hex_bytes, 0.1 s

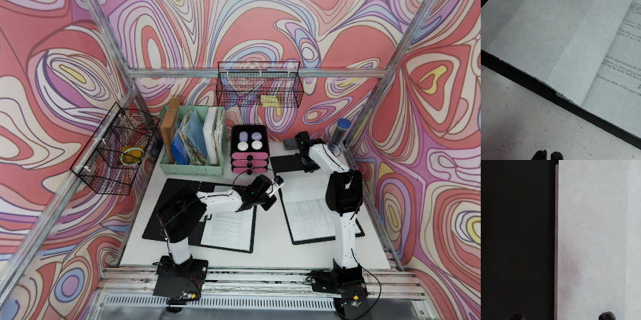R 342 815 616, 37 89 27, 11 24 -96, 42. L 131 807 440, 60 69 40, 55 0 -83, 2. Camera 891, -2 77 63, 100 2 0

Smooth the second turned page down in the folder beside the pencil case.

7D480E85F7F78067F48A98818368947F2808813FBA
